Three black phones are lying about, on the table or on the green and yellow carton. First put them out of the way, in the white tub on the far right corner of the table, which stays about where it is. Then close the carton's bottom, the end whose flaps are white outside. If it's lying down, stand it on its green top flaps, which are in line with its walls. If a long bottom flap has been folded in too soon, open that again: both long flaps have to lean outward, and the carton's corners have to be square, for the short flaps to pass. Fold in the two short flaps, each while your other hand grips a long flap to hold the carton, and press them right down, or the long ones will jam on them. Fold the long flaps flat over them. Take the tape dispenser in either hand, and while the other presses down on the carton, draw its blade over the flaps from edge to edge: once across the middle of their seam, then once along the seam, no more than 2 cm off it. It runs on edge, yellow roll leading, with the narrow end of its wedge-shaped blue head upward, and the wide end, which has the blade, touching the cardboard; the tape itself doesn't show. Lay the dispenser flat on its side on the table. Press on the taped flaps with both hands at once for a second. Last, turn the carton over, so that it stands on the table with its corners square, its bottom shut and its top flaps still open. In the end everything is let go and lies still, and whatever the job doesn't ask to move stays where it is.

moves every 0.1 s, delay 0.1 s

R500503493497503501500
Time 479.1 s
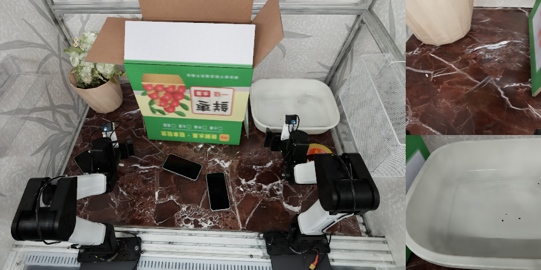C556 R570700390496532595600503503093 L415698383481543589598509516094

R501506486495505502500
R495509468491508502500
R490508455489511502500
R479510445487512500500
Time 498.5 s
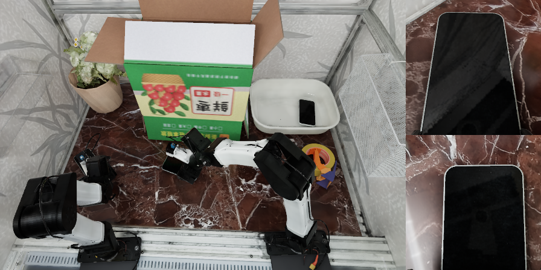C556 R480717355448584516533503594092 L390720357447564556573502568071

R497477505504500506500
R497476506504501506500
R497476506504501506500
R497476506504501506500
R497478505504501506500
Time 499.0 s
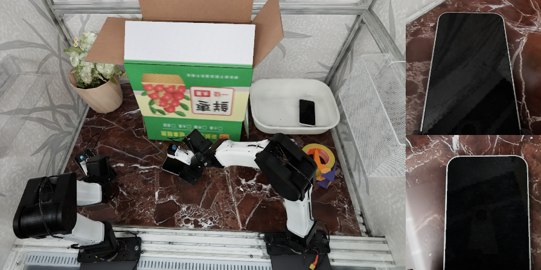C556 R481716354447584516532502595092 L390720357447564556573502568071

R497485504503500504500
R498494502
hold
R499502500
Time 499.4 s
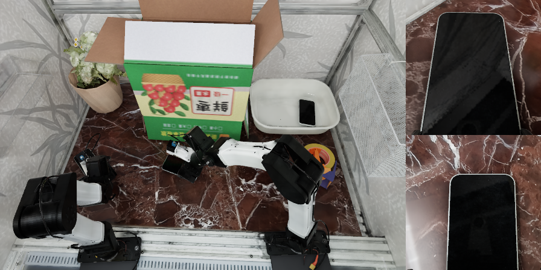C556 R480711355444581519532500595092 L390720357447564556573502568071

R499502500
R500502500
R500502500
R500503500
R500503500
R500502500
R500503499
R501503500
R501503500
R501503500
R501502500
R501502500
R501502500
R501502500
R498504501
R496505503500501501500
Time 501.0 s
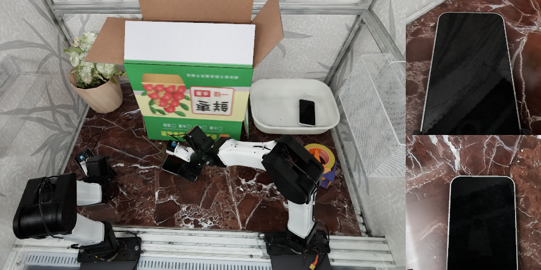C556 R479711355444580519532500595092 L390720357447564555573502568071

R492511506
R488514509
R487518510
R486518510
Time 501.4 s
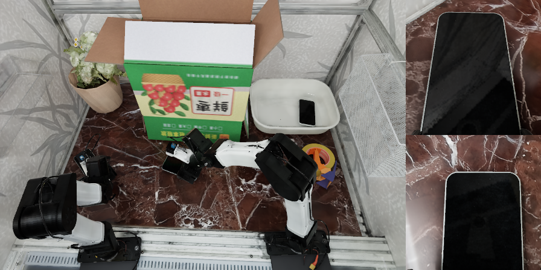C556 R479717356445582518532501595092 L390720357447564555573502568071

R486509510502501503500
R487501510502501503500
R492501506
R496501504
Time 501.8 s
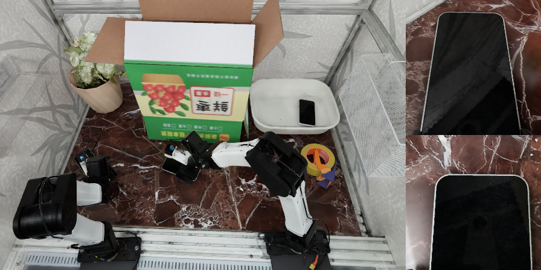C556 R476721357444581518531501595092 L390720357447564555573502568071

R498501502
R499501502
R499501502500502499463
R499501502500502499463
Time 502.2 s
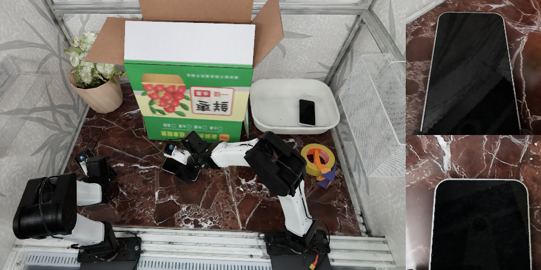C556 R475721358443580518531501595084 L390720357447564555573502568071

R499501502500502499480
R500501502500502499485
R501501501500501499485
R502501500500501499485
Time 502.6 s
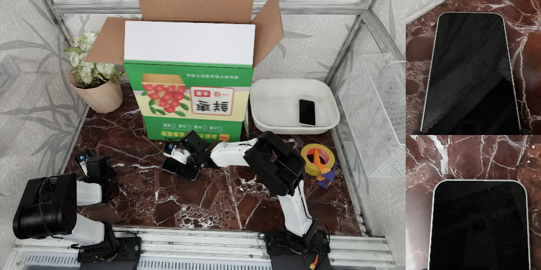C556 R475721358443580519532501595072 L390720357447564555573502568071

R502501500
hold
hold
R502501500
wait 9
R503499498499500498490 L500501497497500499490
R504497497498500497490 L501501494495500499490
R503489498 L503495493494501499490
R502480498499500499490 L503488494494502498490
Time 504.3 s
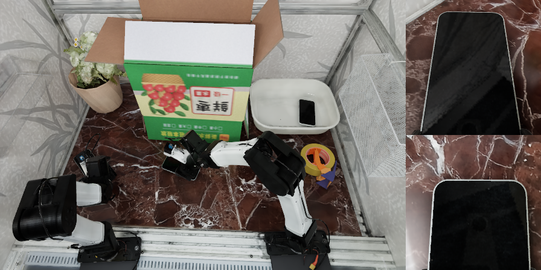C556 R475721359444581519533500594072 L391720356447565554573503568071

R502465502502501505490 L508478502496508498490
R502451505506502511490 L512470512498513498490
R512438508512504521490 L521463527502525498490
R520427512518505530490 L529458541506535498490
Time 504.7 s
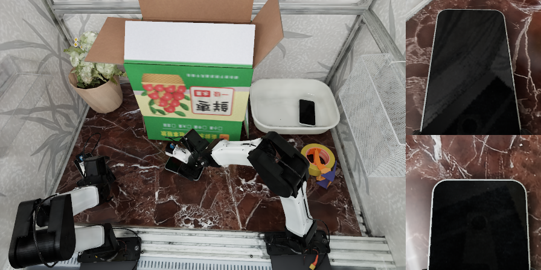C556 R479719357448583520536500593071 L393718352451571550577509563071

R533424514522506537490 L536456548511545497490
R537422516526505541490 L540454551515550497490
R540423514528503542490 L541455548519552495490
R541423513530501542490 L542454546523553493490
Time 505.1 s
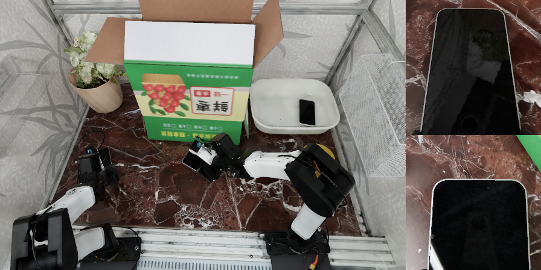C556 R499711356438570536547497588071 L403716355476577559595505531071

R542422514532501540490 L541453541527552491490
R544421515534501537490 L540451537530552489490
R548423517534506533490 L538449530534550488490
R552424518533510529490 L537446525538548488490
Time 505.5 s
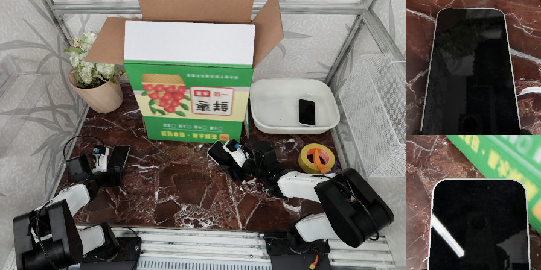C556 R521704359430546555561497579071 L414716356515574565599487492071

R556431522529517525490 L538447519540545489490
R560436527525523523490 L538448514541543490490
R561445534519529519490 L542452511538541493490
R562451539514533516490 L546458508534539496490
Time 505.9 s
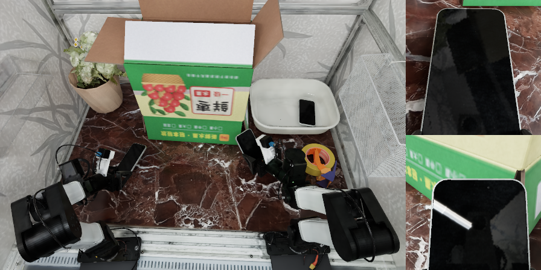C556 R543697366444526578581501558071 L425713354550558564586474456071

R557457546510533509490 L554464507526539502490
R554462553506533504490 L562470506520540507490
R545462563502529497490 L566471507516539511490
R539465565498525492490 L566472508513537513490
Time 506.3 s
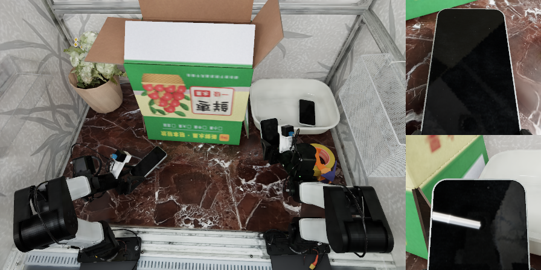C556 R560694378472526592596507527071 L443711349571553546564480426071

R532471566493519486490 L566471512512534514490
R526477564488514483490 L568468516513533512490
R521486563483509482490 L568468519513530508490
R518492561480505483490 L567472520511528504490
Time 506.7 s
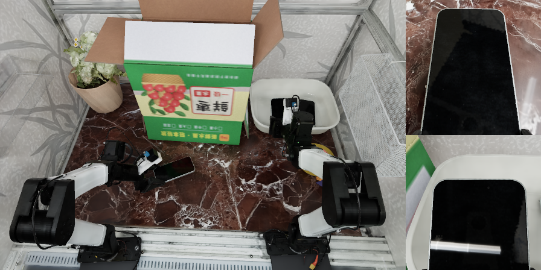C556 R570690400496542591600498505071 L465708345574564518532490406071

R519504556478504488490 L559475520510522500490
R520512550477504494490 L552475520511518496490
R524523541479507501490 L539475518511513493490
R528529535481510506490 L531474518511509491490
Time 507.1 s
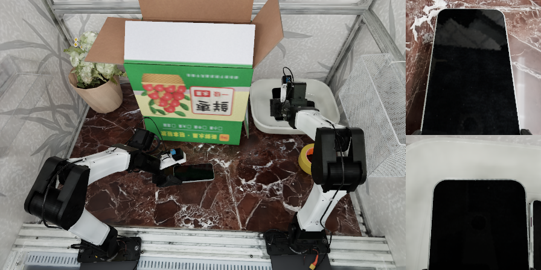C556 R576695418506565575599489501071 L480708345571570501510492401071

R527529527486512509490 L523473518510506491490
R525525524490513510490 L519472518510505490490
R518517522497511509490 L517471519510504490490
R513509523502509507490 L517472518511504490490
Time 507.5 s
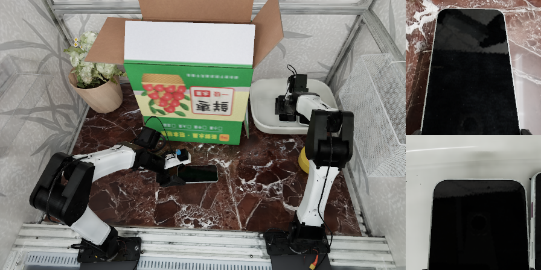C556 R586711424511582557599494490071 L483709345570571499506492401071

R507504523507505505490 L516472518510504490490
R504501524509502504490 L517472518510504489490
R502499523511501502490 L516474516509504490490
R501497524512500502490 L513481509507503491490
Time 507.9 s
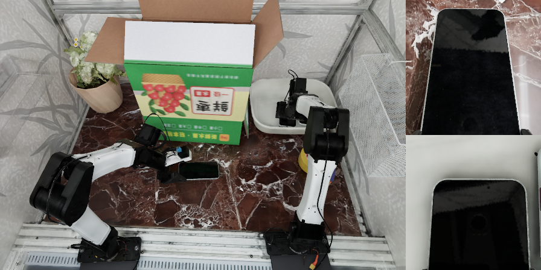C556 R589720424511586550598497483071 L484706348572570501506496400071

R500498521511499502490 L509488503504503493490
R500499516509499502490 L505493500502502495490
R499499514508499502514 L502496499
R499498513507498502512 L500498499
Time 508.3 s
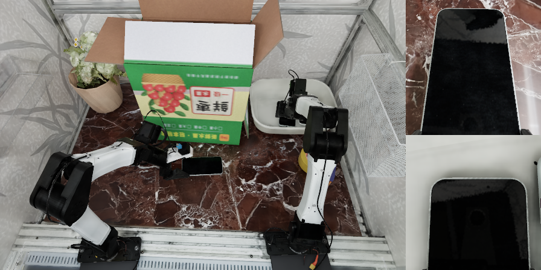C556 R589720426512584553598498482072 L487702350576565502503500400071

R499499512507498501509
R498499510505498502500 L498501499
R498499509505498501500 L498501499
R498499509505498501500 L498501499
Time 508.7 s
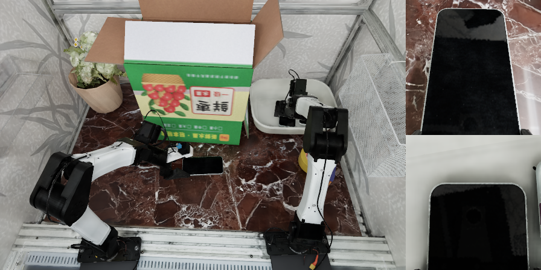C556 R589720427512583555598498482082 L487702349577564502502500400071

R498499508505498501500 L498501499
R498499506503498501500 L499501499
R499499504 L499501499
R499499502
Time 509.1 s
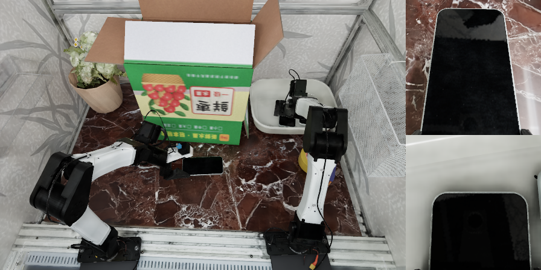C556 R589720429511581557598499482082 L487702349577564502502500400071

hold
hold
hold
hold
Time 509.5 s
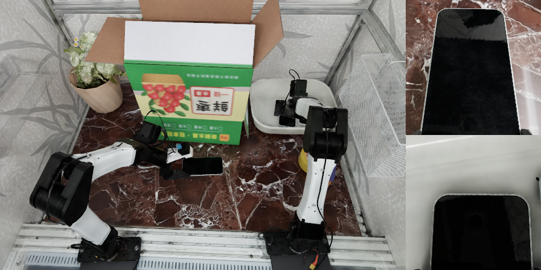C556 R589720429511581558598499483082 L487702349577564502502500400071

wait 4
R500497498
R500495496498500500500
R501486494497501499500
R503476492496501498500
R504462489496500492500
R505449488496499485500
R501436481495495475500
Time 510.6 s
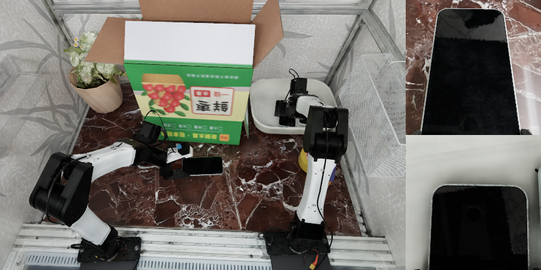C556 R590719427512584552599497484082 L487702349577564502502500400071

R496428476495491467500
R478429469492484469500
R466436463489479473500
R454449464488476491500
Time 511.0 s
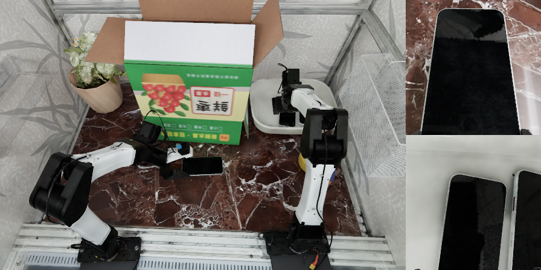C556 R584705421526584549596472498082 L487702349577564502502500400071

R446457466488474506500
R446464474490475524500
R445468478492475536500
R453470479495474541504
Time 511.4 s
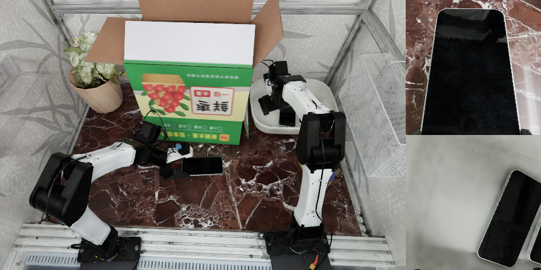C556 R569697415513589544594475523082 L487702349577564502502500400071

R460469478498474542500
R469466475504471540500
R472462472509468538500
R477463464516465533500
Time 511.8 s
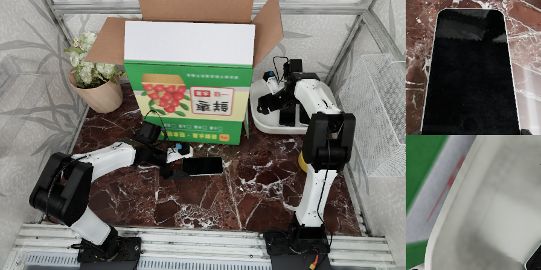C556 R560693410465586537587515546085 L487702349577564502502500400071

R480464462522464529500
R483470454528463522500
R486472451532463517500
R485482443532463509505
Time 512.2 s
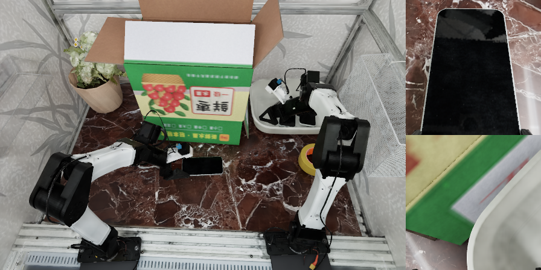C556 R558690398434568532563527573085 L487702349577564502502500400071

R484490438531464502505
R477499431522464494500
R473505428513465487500
R463504432504469483500
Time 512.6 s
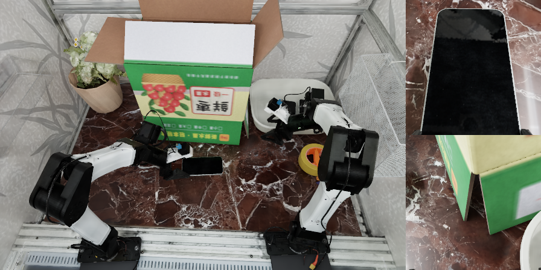C556 R555692381425562523535507594090 L487702349577564502502500400071

R454505433497472479500
R448503440496479484500
R447501447497485489500
R456503453499492496500
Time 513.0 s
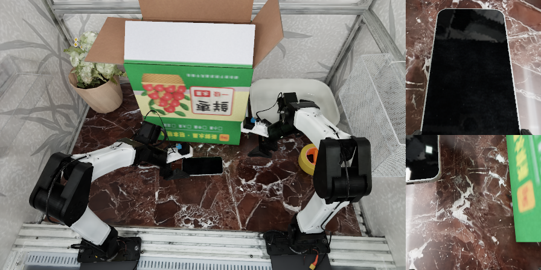C556 R537694365432573502503501600090 L487702349577564502502500400071

R463502462501495502500
R479501471501499503500
R489499479500500502500
R495496487
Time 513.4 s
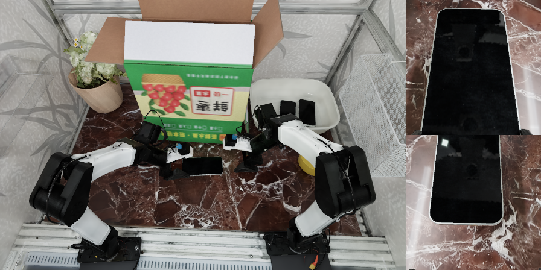C556 R526696353434575494493501600090 L487702349577564502502500400071

R498494491
R499494491
R500495491
R500495491
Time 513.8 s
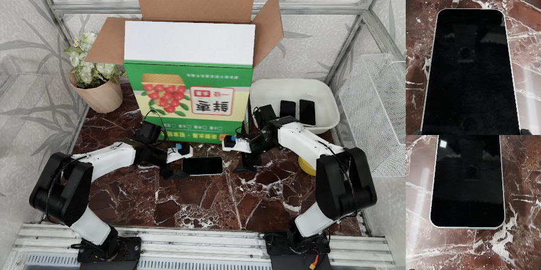C556 R525697353433574495494501600090 L487702349577564502502500400071

R500495491
R500495492
R500497494
R500500496
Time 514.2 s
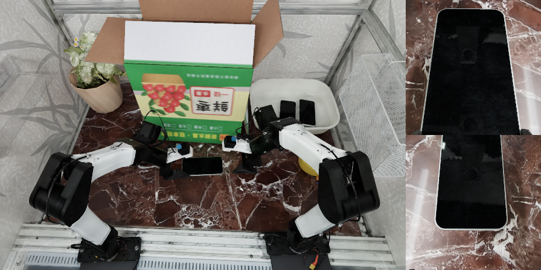C556 R525695352433574497494499600090 L487702349577564502502500400071

R500501498
R500501498
hold
R494503502501501501500
R488505506503502501500
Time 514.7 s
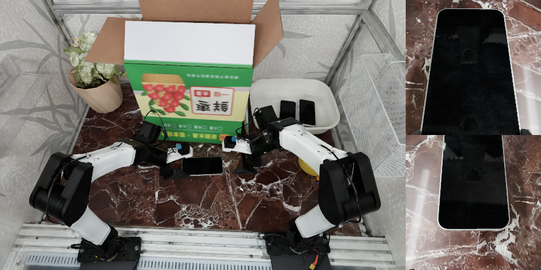C556 R525695351433574496495501600090 L487702349577564502502500400071

R475511506503502502500
R465515508504503502500
R461518505503502501500
R462520505501502499500
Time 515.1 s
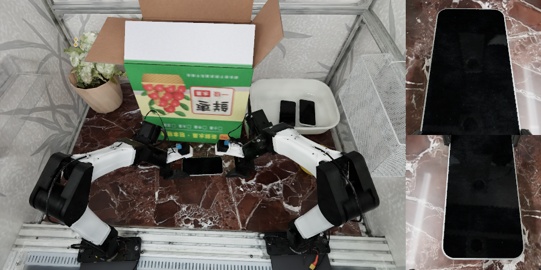C556 R517698349432573495493501600090 L487702349577564502502500400071

R472515506
R480511506501502499500
R489506507
R495505507
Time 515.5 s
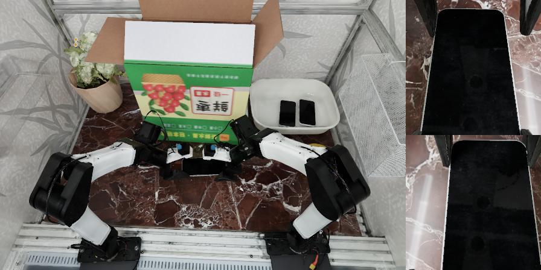C556 R509702347432573494493502600090 L487702349577564502502500400071

R497504507
R498504507
R498504507502501500466
R498504507502500500466
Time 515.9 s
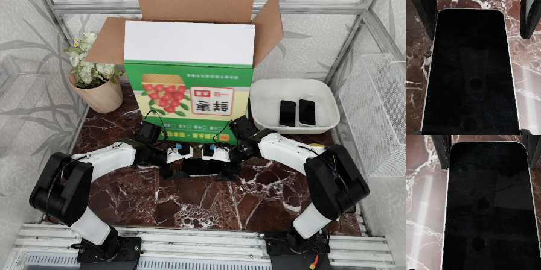C556 R508702348432573495494502600083 L487702349577564501502499400071

R498503503500500500481 L500500502
R499503501499499500486 L500499503
R499502501499500500486 L500499503
R500501500499500499486 L501498503
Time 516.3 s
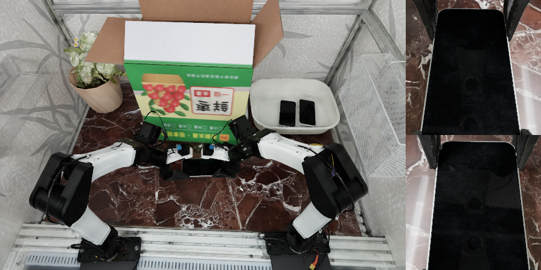C556 R508703349432573496494500600071 L487702348576565501502499400071

L502497502
L502498502
L501497502
L501497502
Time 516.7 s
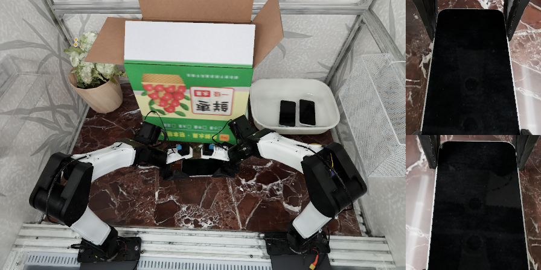C556 R507703349432573496494500600071 L487703349576565501503499400071

L501497502
L502498502
L501498502
L501498502
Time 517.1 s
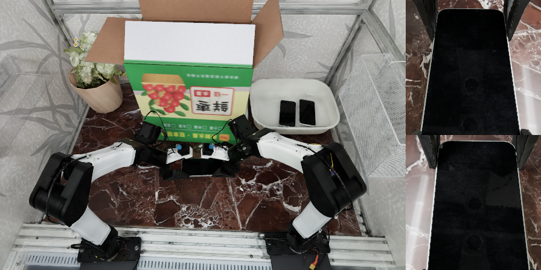C556 R508703350432574496494500600071 L487702349576565501503499400071

L501498501
L501498501
L501498501
L501498501
L501498501
L501498501
L501498501
L501498501
L501498501
L501498501
L501498501
L500499499500501500514
L500499498
L490499493498502500520
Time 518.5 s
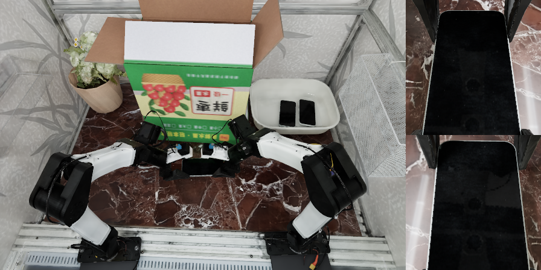C556 R508703349433574496495501600071 L487702349576564502503500400073

R498498502503497503490 L476505485494502503510
R500495505505497504490 L460509477489502504506
R502494507506496505490 L448510473485501504500
R508492512509498509490 L449498478481497499500
